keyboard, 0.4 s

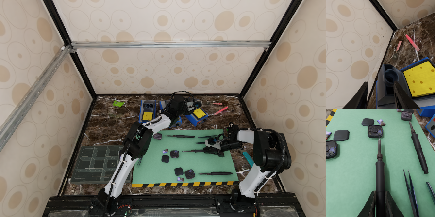R 260 865 395, -80 60 3, 0 -5 100, 14. L 195 741 659, 71 24 67, 36 69 -63, 40. Camera 898, 1 77 63, 100 -1 0

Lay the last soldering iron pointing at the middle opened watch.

R> a1 f6 s3 k1 x14 L> x1
